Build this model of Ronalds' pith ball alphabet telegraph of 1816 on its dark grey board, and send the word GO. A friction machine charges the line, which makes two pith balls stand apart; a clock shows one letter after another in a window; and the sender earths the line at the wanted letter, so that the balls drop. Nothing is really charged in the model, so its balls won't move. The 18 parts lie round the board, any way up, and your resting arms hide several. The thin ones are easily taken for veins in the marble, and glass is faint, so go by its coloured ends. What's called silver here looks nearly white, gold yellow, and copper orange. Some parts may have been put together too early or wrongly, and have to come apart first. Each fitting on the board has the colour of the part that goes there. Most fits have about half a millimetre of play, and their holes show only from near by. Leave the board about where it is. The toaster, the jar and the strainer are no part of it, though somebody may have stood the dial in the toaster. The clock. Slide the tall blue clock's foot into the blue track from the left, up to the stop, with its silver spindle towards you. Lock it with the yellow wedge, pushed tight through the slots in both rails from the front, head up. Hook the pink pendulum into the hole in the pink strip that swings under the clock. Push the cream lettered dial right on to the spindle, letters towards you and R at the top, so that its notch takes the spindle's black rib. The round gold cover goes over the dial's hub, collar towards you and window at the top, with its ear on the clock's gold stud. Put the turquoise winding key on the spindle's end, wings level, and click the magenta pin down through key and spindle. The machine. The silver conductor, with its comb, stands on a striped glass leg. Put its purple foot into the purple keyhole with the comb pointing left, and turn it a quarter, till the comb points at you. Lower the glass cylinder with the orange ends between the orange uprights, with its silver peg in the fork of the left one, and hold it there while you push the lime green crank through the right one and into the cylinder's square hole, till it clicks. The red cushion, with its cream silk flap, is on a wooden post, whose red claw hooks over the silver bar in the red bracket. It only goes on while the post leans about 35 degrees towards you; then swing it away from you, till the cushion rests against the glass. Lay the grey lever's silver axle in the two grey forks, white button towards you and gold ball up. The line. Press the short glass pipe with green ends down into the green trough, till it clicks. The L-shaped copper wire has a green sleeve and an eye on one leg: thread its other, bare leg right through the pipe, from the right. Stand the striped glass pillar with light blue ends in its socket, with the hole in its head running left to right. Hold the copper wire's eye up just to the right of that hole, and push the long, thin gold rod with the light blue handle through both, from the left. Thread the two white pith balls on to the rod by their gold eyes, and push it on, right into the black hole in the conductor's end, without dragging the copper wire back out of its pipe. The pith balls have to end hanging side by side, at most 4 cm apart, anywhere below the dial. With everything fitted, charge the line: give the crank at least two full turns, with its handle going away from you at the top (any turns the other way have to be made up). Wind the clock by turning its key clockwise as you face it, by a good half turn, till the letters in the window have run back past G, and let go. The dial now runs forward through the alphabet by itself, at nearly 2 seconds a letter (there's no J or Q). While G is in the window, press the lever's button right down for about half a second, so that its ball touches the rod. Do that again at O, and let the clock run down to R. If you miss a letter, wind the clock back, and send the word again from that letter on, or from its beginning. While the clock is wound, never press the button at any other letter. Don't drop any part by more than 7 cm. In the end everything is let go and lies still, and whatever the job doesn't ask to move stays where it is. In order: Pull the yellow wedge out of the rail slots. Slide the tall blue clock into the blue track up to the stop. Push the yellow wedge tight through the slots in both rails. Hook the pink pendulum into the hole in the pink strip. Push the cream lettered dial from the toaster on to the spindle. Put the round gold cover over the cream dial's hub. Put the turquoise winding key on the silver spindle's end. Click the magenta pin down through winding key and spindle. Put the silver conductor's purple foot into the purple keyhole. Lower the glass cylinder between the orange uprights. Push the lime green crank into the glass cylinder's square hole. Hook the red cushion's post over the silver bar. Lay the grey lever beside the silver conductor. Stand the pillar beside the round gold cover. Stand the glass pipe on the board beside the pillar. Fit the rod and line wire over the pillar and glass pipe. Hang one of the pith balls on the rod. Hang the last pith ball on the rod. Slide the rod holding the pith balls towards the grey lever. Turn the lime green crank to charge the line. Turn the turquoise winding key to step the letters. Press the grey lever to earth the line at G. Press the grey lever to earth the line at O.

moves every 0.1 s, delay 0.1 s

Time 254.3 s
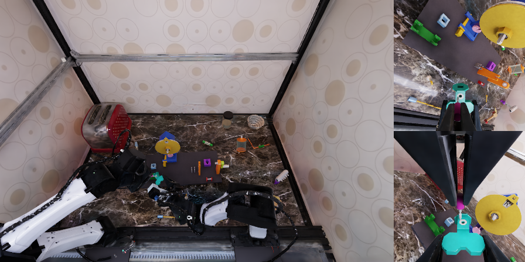C551 R460678326439508579565449556045 L452671328529584545565448555009

L501493501
L501494501
L501496500
hold
hold
